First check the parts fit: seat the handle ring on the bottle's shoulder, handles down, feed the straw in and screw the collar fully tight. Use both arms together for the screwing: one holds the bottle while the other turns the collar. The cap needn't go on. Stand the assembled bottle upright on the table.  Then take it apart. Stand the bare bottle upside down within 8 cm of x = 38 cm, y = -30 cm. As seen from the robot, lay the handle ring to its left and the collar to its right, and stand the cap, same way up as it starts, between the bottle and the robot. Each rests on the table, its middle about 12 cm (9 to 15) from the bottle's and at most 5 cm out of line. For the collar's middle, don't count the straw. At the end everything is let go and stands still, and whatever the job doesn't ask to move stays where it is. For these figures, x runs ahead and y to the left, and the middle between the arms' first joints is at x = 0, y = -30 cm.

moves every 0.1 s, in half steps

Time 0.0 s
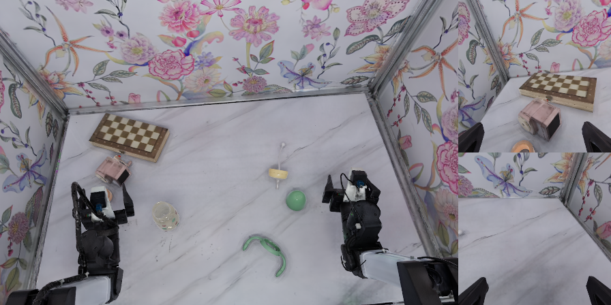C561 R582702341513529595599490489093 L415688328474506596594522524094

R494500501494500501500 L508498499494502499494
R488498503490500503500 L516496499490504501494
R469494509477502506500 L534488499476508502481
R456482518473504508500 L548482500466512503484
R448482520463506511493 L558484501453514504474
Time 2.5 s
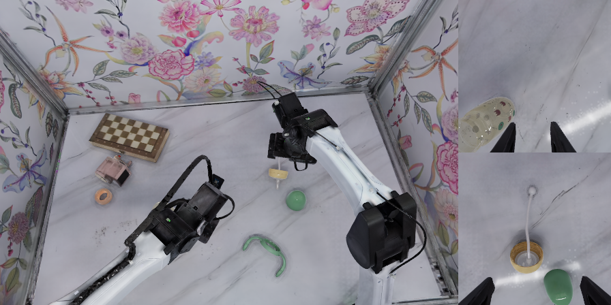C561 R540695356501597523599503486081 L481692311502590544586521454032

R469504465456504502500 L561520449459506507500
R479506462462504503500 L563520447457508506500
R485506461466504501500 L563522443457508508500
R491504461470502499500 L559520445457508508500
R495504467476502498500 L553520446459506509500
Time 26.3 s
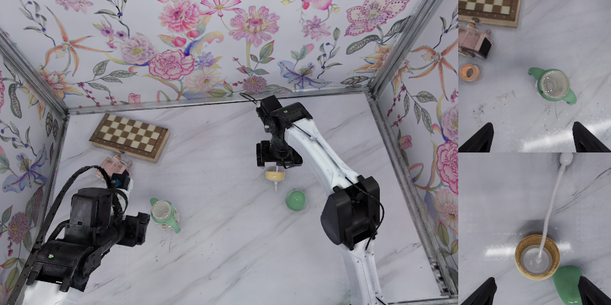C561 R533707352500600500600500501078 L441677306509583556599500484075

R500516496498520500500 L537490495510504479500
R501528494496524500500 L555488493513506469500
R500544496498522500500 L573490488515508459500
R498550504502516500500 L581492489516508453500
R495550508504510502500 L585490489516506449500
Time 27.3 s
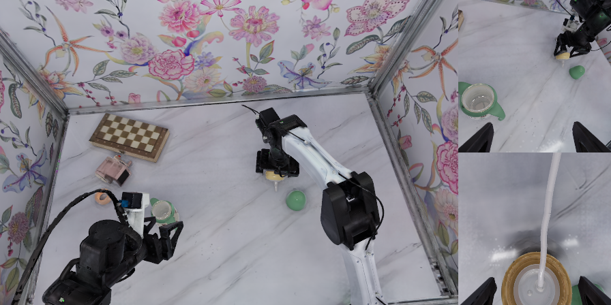C561 R533719351501600498599499489078 L466671300547556568587459473075

R498508504502502502495 L585468497523506444500
R498508504500504500495 L583466497523506444500
R498506502500502500491 L580462499523504444500
R498502504500502500491 L576458500525502444500
R498502504500502500491 L570454502525500446500
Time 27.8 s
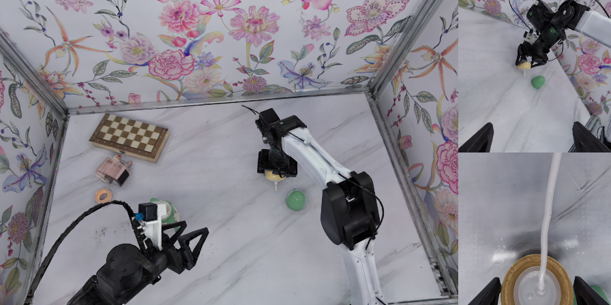C561 R533719351501600498599499489067 L482668296565532569570438463075

R498502504502500500491 L564454503524498448500
R498500504502500500491 L547458508520496456500
R498496504502500502491 L533464509517494463500
R498488504502500502491 L515470509514494473500
R498478504502500502495 L505480506511496483500
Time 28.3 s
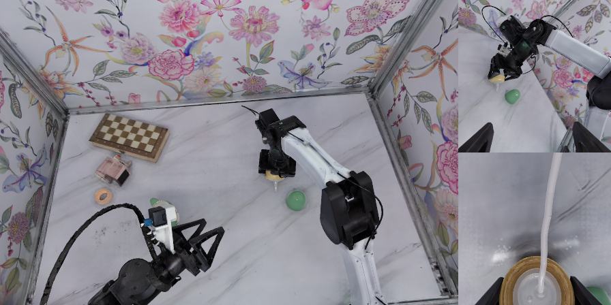C561 R533720351501600498599499488060 L491663296570512571556429457075

R500450504504500502495 L500492504507496491500
R502426500504500502495 L500502502504498494500
R502408494504500500506 L500508502
R505394490504500502500 L502512500
R507400489504500502500 L502512500
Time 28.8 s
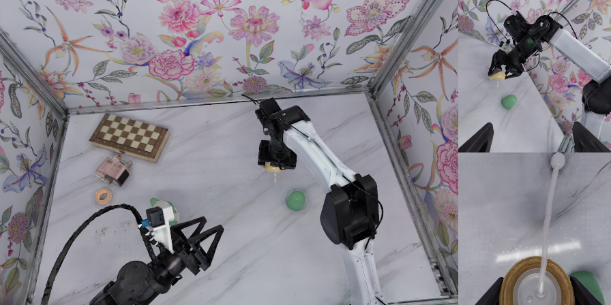C561 R532709354499600502599501488060 L491662297569508572554428456075

R504396478503500506500 L502506500
R501392470503502508500
R501404470503502508500
R487402459502508518500
R475404444500512528500
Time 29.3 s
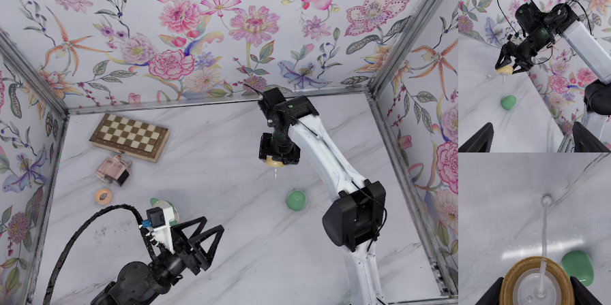C561 R531697351494600502599506485060 L491662297569507572553428456075

R460408428495518540500
R451416418492520546500
R457438440495514536500
R450442446497514538500
R446442447498516542500
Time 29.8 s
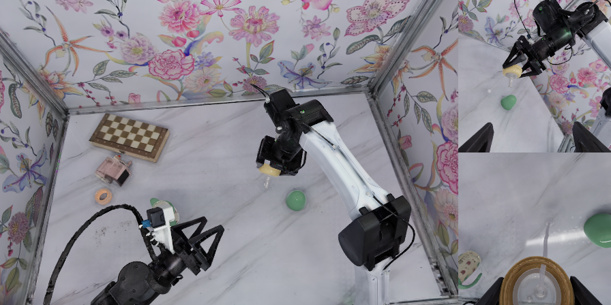C561 R525687339474597498593524474060 L491662297569507572553428456075

R458452452497514534500
R454436448499516540500
R446430449502518546500
R458444454501514536500
R450436452501514540500
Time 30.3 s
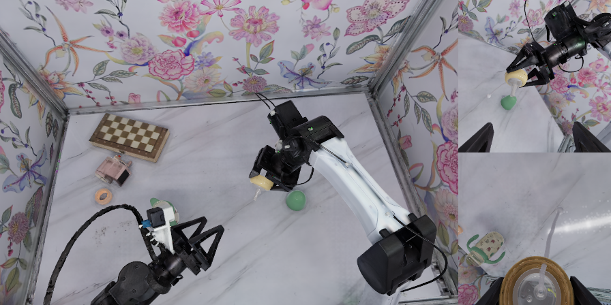C561 R518681329456590496584539462060 L491662297569507572553428456075

R444432451500516546500
R458448456499514538500
R456440454501514540500
R453436460503514540500
R457442458501514538500
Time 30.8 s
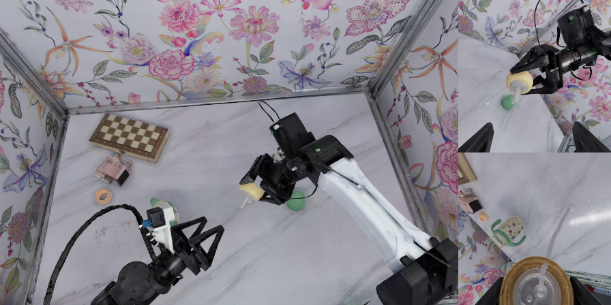C561 R511676320440580498571552451060 L491662297569507572553428456075

R459440460503512536500
R462444471503510534500
R468450473503508530500
R472454478506506529500
R478458480506506525500
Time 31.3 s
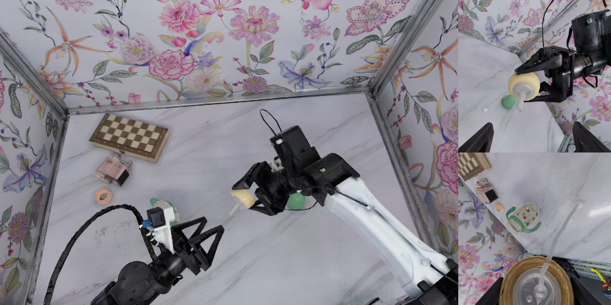C561 R506672315430571501559559445060 L491663297569508572554428456075

R481460484506504521500
R483460485508502521500
R483462485508502519500
R486464479506502519500
R486462481508500519500
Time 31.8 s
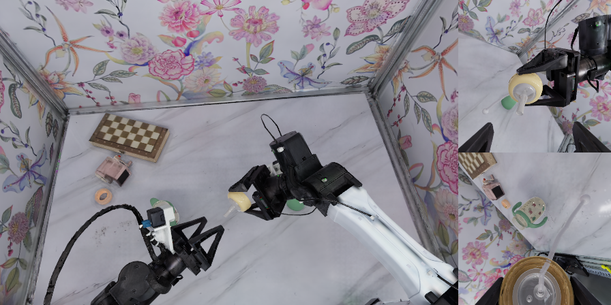C561 R504670313426567503554561442060 L491663297569508572554428456075

R489464487509500517500
R493466491509498513500
R495470494509498511500
R495472492509496511500
R495472492509496511500
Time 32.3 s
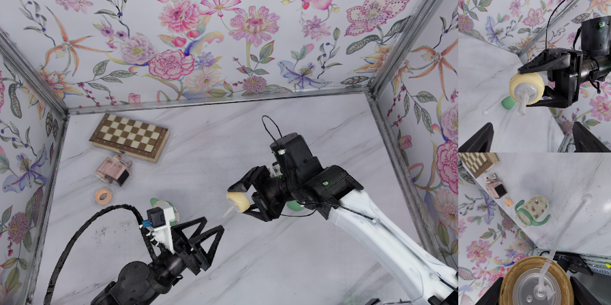C561 R503669312425566504551562441060 L491663297569508572554428456075

R495472492511496511500
R497476492509496509500
R499484494507498507500
R498494498
hold
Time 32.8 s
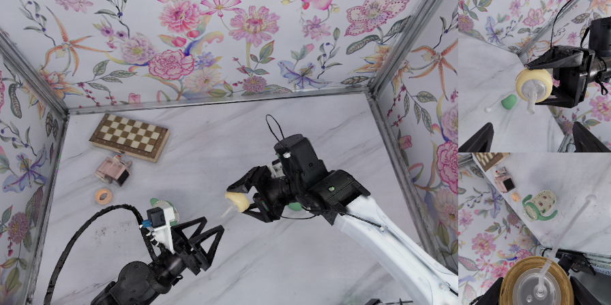C561 R503665311421562505549567445060 L491663297569508572554428456075

hold
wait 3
L504500504
L509500511
L520500524
L527490532502502498500
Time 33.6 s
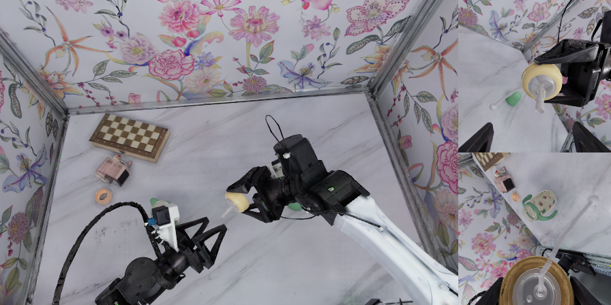C561 R502666311421562505549568445060 L492668298569513571556428459075

L537476543504502494500
L544456548511502491500
L548446550513502487500
L546448550513502487500
L540450544513502487500
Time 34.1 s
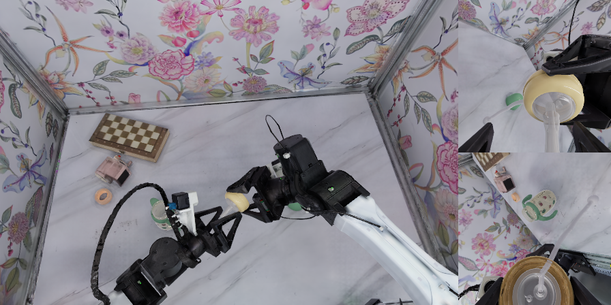C561 R503666311421562506549568445060 L501670306569516570557429460075

L535452537513500487500
L524452530513500489500
R498500496 L516454525511498489500
R498500496 L508458519511498491500
R498500496 L505460514509498491500
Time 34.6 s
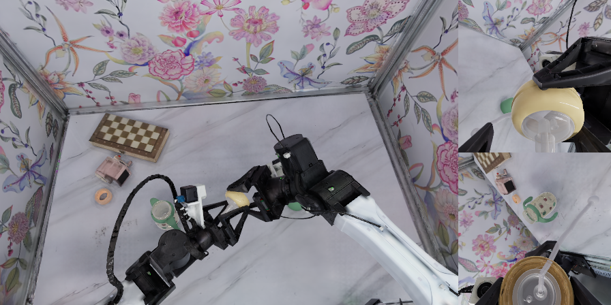C561 R503666312422562507549568445060 L504669309571514569556428458075

R498500496 L505460514511498491495
R498500496 L505460514511498493495
R498500496 L503462514509498493491
R498500496 L501462514509496493491
L499468514507496493491
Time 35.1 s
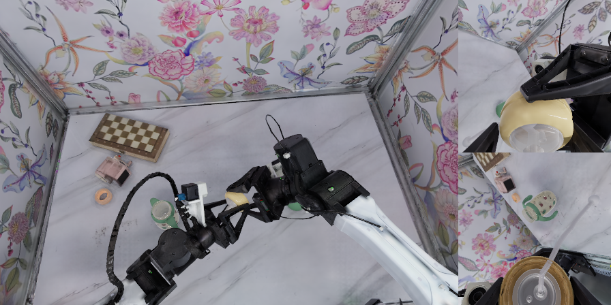C561 R502666311421562505549567445060 L505666310571511569554428456063

L497480510504496494491
R503500506 L498494506500498498491
R503500508 L500496502500498498491
R503500508500502498516 L500496502500498500495
R503500508500502498516 L500496502502498500495
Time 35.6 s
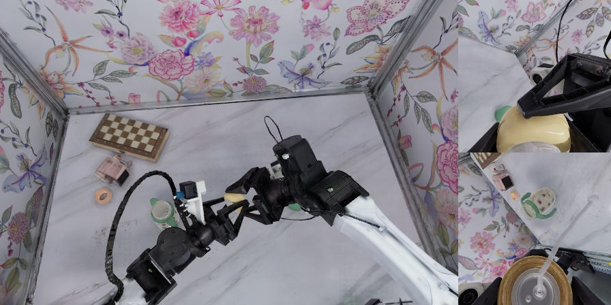C561 R502666310421562504550567444069 L505664311570509571554428456060

R501500508500502498511 L500496500500500500495
R499498508 L500500498500502500506
R507492507 L502502496
R518486504 L502502496
R538472501 L502502496
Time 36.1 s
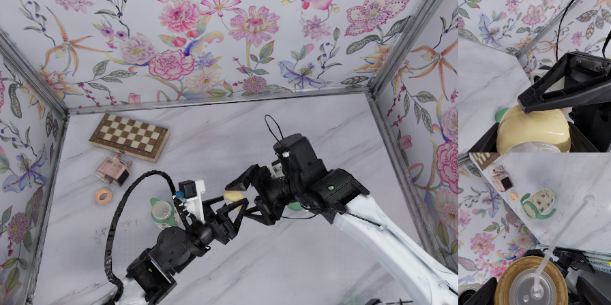C561 R503665311422562504550566443074 L505664312570509571554428456060

R554460497504500498500 L502502496
R572454482512498497506 L494502498494498501500
R583452465518494496506 L488502499490496501500
R568462460518494496505 L486502499490496503500
R568478454525492492510 L474496500482490504500
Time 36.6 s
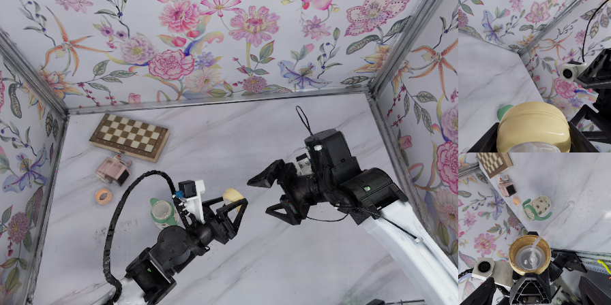C561 R516657310423563510550569448081 L504665312569512571555427459060

R570496450527492486510 L462492501475486506500
R570508456527496484506 L460494501473484506500
R553520462534498479505 L448502502465480509500
R531532468540498475505 L440518503457476514500
R494550481544498474500 L430524502448472518500
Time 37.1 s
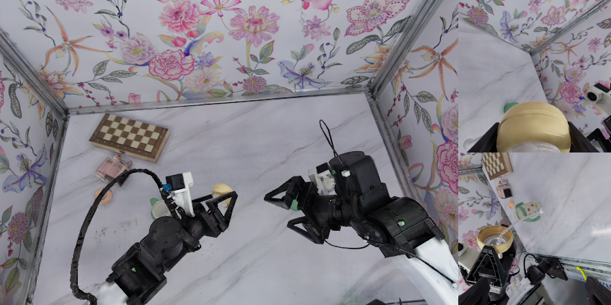C561 R525659301429568520558572463090 L497660313562525575560424476060

R462554497550498474500 L424526500446470518500
R443552515556502475500 L420530493442470519500
R437548531560508479500 L418536491440472519500
R461524537547514488500 L439538485454478516500
R458520543547516490500 L441540483452480516500
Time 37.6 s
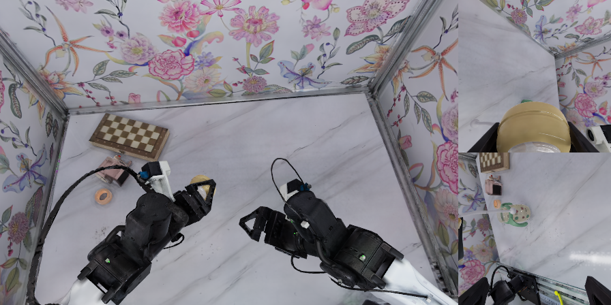C561 R514670297438571533572569487091 L485658315547547575566425505060

R452524542549516488500 L439546483448480518500
R459526531539512489500 L449536486456482516500
R456534526541510487500 L445530485457482514500
R453530532549512488500 L444536479450480516500
R462522527543510492500 L451534482459484515500
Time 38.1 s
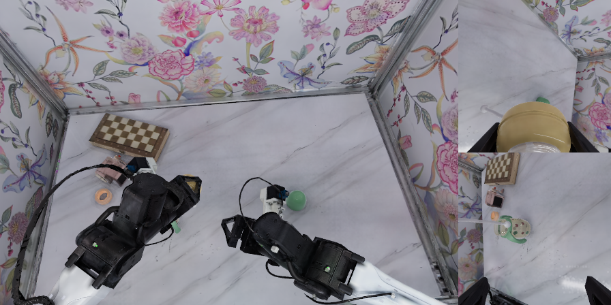C561 R503677298444568548578563502091 L477659317535565568568433529060

R454528522543508490500 L448532480455482514500
R451524528549510490500 L442534473451482514500
R462516525543510492500 L452530478457484512500
R456526518543506488500 L448528476455482512500
R454522522549508488500 L444532469449482514500
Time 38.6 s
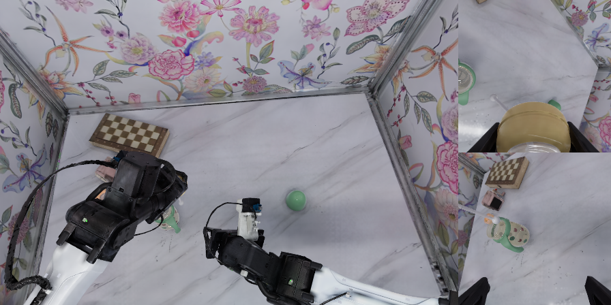C561 R493684299450560562583554515091 L468659318524579557567444549060

R464514521541508493500 L452526472457484512500
R459524515543506490500 L446528469453482514500
R456522518547508488500 L443528461447482514500
R466514519541508491500 L453524466455484512500
R457520512543506490500 L447526463453482512500
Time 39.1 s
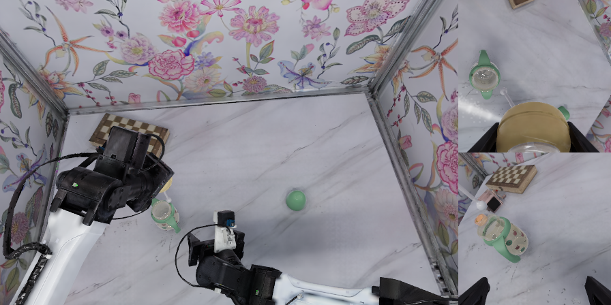C561 R483694300454551573588539527091 L460659320515589543563458565060

R451508514549506492500 L448528455449482514500
R461500515541508495500 L457522460457486510500
R453506510543506494500 L461522463461488511500
R447496514549506494500 L468524455463490509500
R455488514540506499500 L477518460469492507500
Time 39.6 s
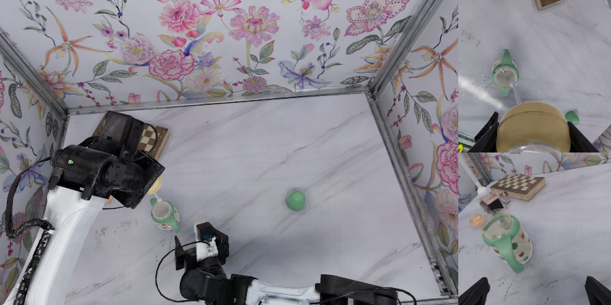C561 R473701301457538582590524536091 L454659320508595530559471575060

R453502508541506495500 L483518462475494506500
R457496508541506495500 L489518463477496506500
R455496508538506497500 L491516465482498504500
R464502503535506495500 L491516469484498505500
R474494504530506497500 L492516471484498505500
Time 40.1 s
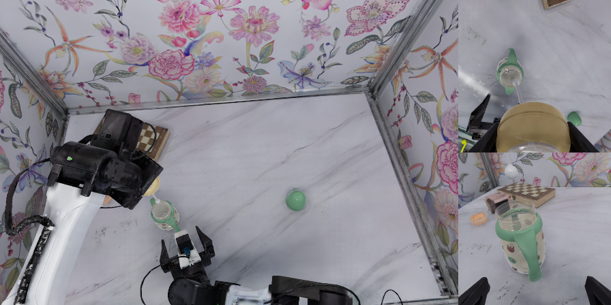C561 R464707301458524588591509541091 L453660318507596527558474577060

R476490504528506500500 L492516473484498505500
R482492504524506500500 L494514479488498503500
R488494503520506500500 L497510488492500503500
R492494501516506501500 L499506494
R494494499514506501500 L498504498
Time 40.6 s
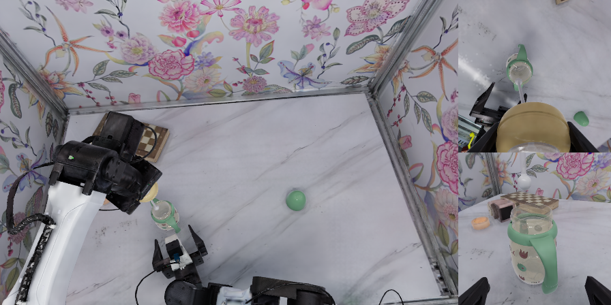C561 R459707302459515590591502541091 L452661315506598521558479579060

R492498497512506501500
R492502497512504499500
R494504498512504499500
R500504498508504501500
R504500498506504502500
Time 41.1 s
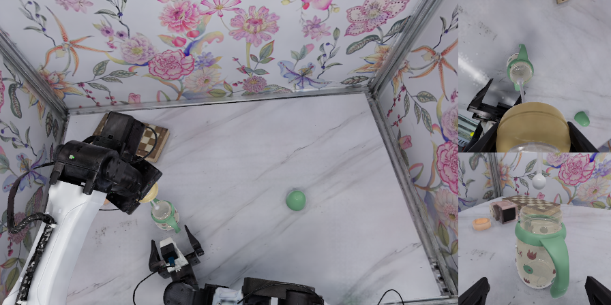C561 R457709302459511591591497542091 L452661315506598521558480579060

R506496499504504504500
R506496499504504504500
R506498499502504502500
R506500499
R506502499
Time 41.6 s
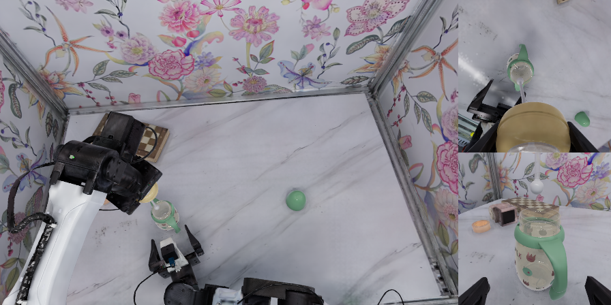C561 R457708302460509591591498541091 L452661315505598521558480579060

R504502498
R502504498
hold
hold
hold
